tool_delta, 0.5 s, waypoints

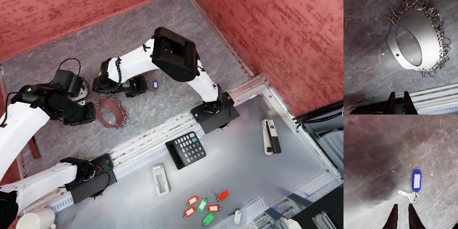R -141 663 339, 30 87 40, 90 -39 18, 13. L -330 597 171, -3 100 7, 98 1 20, 11. Camera 714, -2 95 30, 100 2 0

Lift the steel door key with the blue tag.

R489513504485484496499 L483505494500481502499
